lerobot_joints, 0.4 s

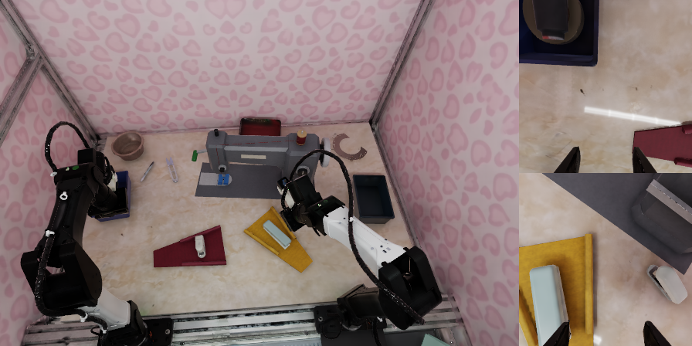R joints 26 77 50 -35 4 -5, 295 -173 109, 45 15 -88, 47 -88 9, 56. L joints 10 93 80 -69 1 0, 317 355 153, 13 2 -99, 17 -98 1, 40. Camera -137 -36 998, 55 -4 -83, -7 -100 0
{"right_j1.pos": 26.1, "right_j2.pos": 77.3, "right_j3.pos": 50.2, "right_j4.pos": -34.8, "right_j5.pos": 3.9, "right_j6.pos": -4.6, "right_grip.pos": 61, "left_j1.pos": 9.8, "left_j2.pos": 92.9, "left_j3.pos": 80.3, "left_j4.pos": -69.1, "left_j5.pos": 0.8, "left_j6.pos": -0.1, "left_grip.pos": 44}

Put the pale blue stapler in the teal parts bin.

{"right_j1.pos": 31.4, "right_j2.pos": 84.9, "right_j3.pos": 58.7, "right_j4.pos": -47.8, "right_j5.pos": 1.9, "right_j6.pos": -3.6, "right_grip.pos": 61, "left_j1.pos": 9.2, "left_j2.pos": 90.8, "left_j3.pos": 80.2, "left_j4.pos": -68.2, "left_j5.pos": 0.7, "left_j6.pos": -0.9, "left_grip.pos": 43}
